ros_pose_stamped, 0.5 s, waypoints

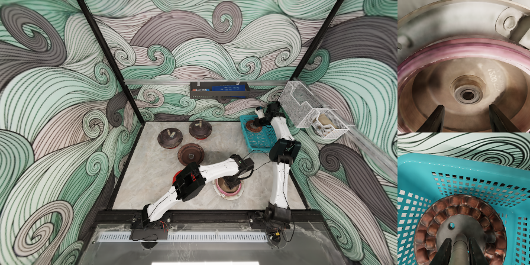R 623 -397 111, 58 10 -81, 17 -99 0, 19. L 187 -117 41, -1 2 -100, -89 -46 0, 56. Camera -55 60 795, 65 0 -76, 0 -100 0
right_pose: {position: {x: 0.6235, y: -0.3974, z: 0.1107}, orientation: {x: -0.948, y: -0.082, z: -0.308, w: 0.026}}
right_gripper: {position: 0.0190}
left_pose: {position: {x: 0.1875, y: -0.1173, z: 0.0413}, orientation: {x: -0.854, y: 0.520, z: 0.009, w: 0.007}}
left_gripper: {position: 0.0556}

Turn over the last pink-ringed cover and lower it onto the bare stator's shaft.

right_pose: {position: {x: 0.6232, y: -0.3973, z: 0.1101}, orientation: {x: -0.948, y: -0.085, z: -0.306, w: 0.026}}
right_gripper: {position: 0.0000}
left_pose: {position: {x: 0.1897, y: -0.1260, z: 0.0202}, orientation: {x: -0.857, y: 0.515, z: -0.001, w: 0.000}}
left_gripper: {position: 0.0564}
